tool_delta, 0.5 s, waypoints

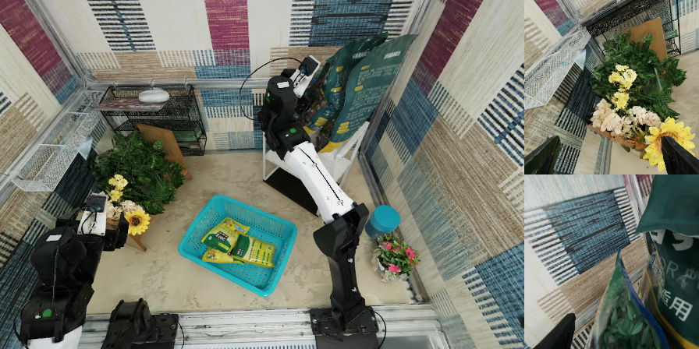R 123 360 620, 60 -10 79, 76 38 -53, 65. L -419 543 303, -29 28 91, 87 48 13, 94. Camera 893, -1 78 62, 100 1 0

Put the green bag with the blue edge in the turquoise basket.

R484497505498500500501 L500500500
